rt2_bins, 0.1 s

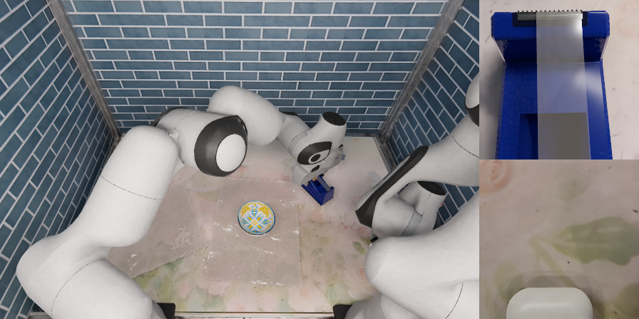R 235 -401 18, -12 11 -99, 88 47 -5, 37. L 472 -225 55, -1 0 -100, -55 84 0, 57. Camera -142 41 863, 65 0 -76, 1 -100 0

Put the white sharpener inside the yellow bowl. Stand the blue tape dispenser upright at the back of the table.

0 128 128 128 128 128 128 172 128 128 128 128 128 128 89
